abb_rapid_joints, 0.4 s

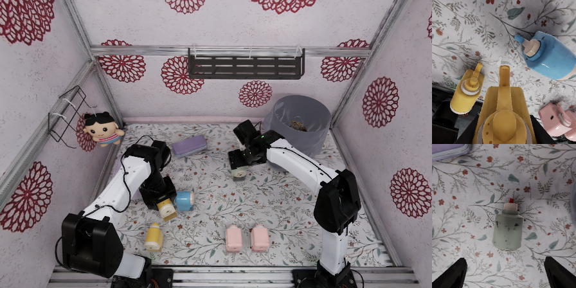R joints 35 113 101 -54 5 20, 393 -44 151, 39 16 -91, 26 -96 -5, 87. L joints -12 84 73 -85 7 -42, 209 240 155, -11 -10 -99, 50 -87 3, 48. Camera -131 59 879, 65 0 -76, 0 -100 0
T_ROB_R: MoveAbsJ [34.7,113.1,100.8,-54.4,4.8,19.8], vmax, fine, tool0;
T_ROB_R: g_MoveTo 87.3;
T_ROB_L: MoveAbsJ [-12.3,84.0,72.7,-84.8,7.3,-42.0], vmax, fine, tool0;
T_ROB_L: g_MoveTo 47.5;

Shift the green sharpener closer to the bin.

T_ROB_R: MoveAbsJ [35.3,122.6,114.6,-65.8,7.9,25.9], vmax, fine, tool0;
T_ROB_R: g_MoveTo 88.4;
T_ROB_L: MoveAbsJ [-0.2,71.6,65.9,-88.4,0.9,-17.7], vmax, fine, tool0;
T_ROB_L: g_MoveTo 37.0;
